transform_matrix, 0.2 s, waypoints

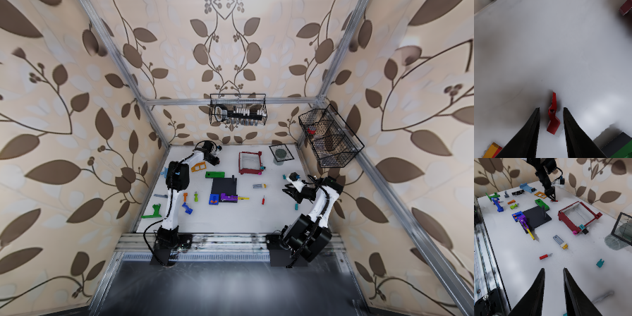R 213 -305 215, 51 66 -55, 79 -61 0, 26. L 547 119 23, 37 -29 -88, -61 -80 1, 33. Camera -140 -64 896, 64 2 -77, 1 -100 -2
right matrix: 0.336 0.792 0.509 0.213 0.436 -0.610 0.661 -0.305 0.835 0.000 -0.551 0.215; gripper: 0.026
left matrix: 0.706 -0.606 0.368 0.547 -0.532 -0.796 -0.289 0.119 0.468 0.009 -0.884 0.023; gripper: 0.033

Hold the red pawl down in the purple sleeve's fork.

right matrix: 0.345 0.792 0.503 0.213 0.439 -0.610 0.660 -0.305 0.829 -0.007 -0.558 0.215; gripper: 0.027
left matrix: 0.682 -0.622 0.384 0.557 -0.541 -0.783 -0.308 0.109 0.492 0.002 -0.871 0.021; gripper: 0.032
